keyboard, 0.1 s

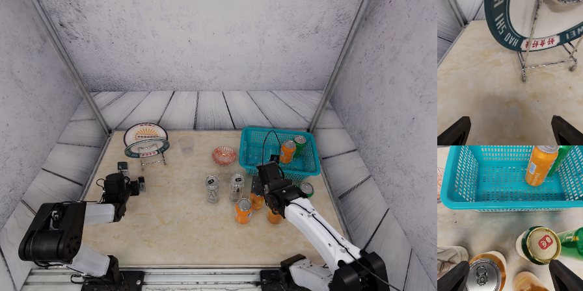R 194 725 447, 16 71 68, 98 -4 -19, 87. L -395 814 523, -13 50 86, 99 6 11, 88. Camera 884, 0 75 66, 100 1 0

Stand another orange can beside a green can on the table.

R> d8 f1 w12 k1 e1
